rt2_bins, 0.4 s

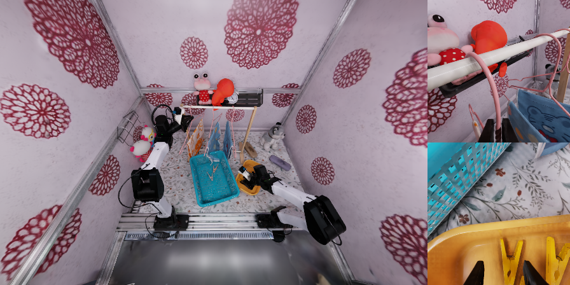R 240 -149 49, 38 50 -78, 79 -61 -1, 39. L 495 191 390, 66 -75 4, -74 -66 -11, 11. Camera -112 56 891, 63 0 -77, 0 -100 0

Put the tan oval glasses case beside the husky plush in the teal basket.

0 128 128 129 128 128 128 147 128 127 128 128 127 128 183
